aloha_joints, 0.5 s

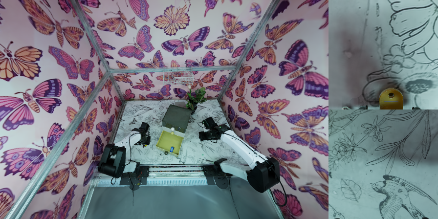R joints 20 66 50 -60 4 15, 216 -237 112, 25 3 -97, 9 -100 0, 70. L joints -15 79 39 -43 -2 -8, 218 250 23, 13 -1 -99, -12 -99 0, 36. Camera -113 69 877, 63 1 -77, -1 -100 -3
[-0.265, 1.374, 0.680, -0.753, -0.030, -0.133, 0.39, 0.356, 1.153, 0.877, -1.047, 0.073, 0.255, 0.75]

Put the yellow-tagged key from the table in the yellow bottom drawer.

[-0.265, 1.374, 0.680, -0.753, -0.030, -0.133, 0.40, 0.359, 1.149, 0.893, -0.997, 0.117, 0.285, 0.75]
